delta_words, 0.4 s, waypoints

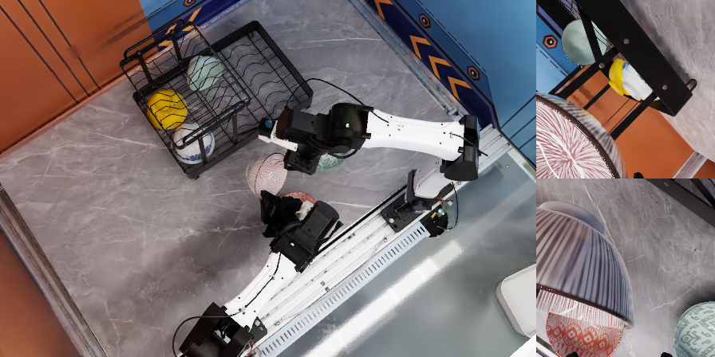R 49 1187 399, -37 93 5, 34 8 94, 39. L -12 1250 326, -47 45 76, -35 69 -63, 6. Camera 1426, 0 96 28, 100 0 0

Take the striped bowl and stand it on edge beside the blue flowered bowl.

R left 17 down 28 away 7 tipnear 1 ccw 1 open 1 L tipaway 0 close 6
